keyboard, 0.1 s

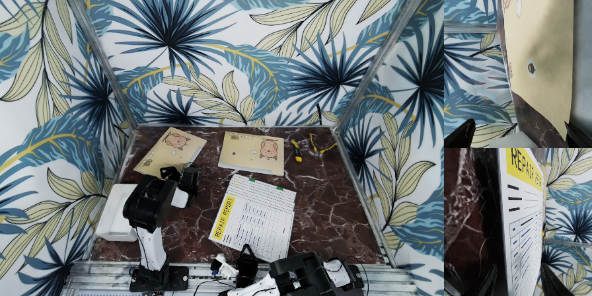R 77 839 183, 10 38 92, 14 -92 36, 51. L -256 842 496, -69 35 64, 26 94 -23, 92. Camera 896, -1 79 62, 100 1 0

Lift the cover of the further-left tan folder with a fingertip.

R> x1
